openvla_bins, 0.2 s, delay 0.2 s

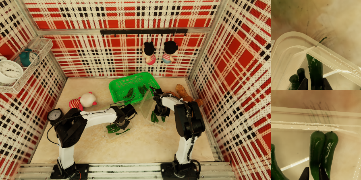R 196 183 951, 18 55 82, 93 18 -32, 17. L -98 233 913, -5 39 92, 82 55 -19, 22. Camera 877, -1 -64 -77

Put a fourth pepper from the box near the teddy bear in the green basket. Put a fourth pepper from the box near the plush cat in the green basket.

128 131 131 128 128 128 45 127 131 132 128 128 128 58
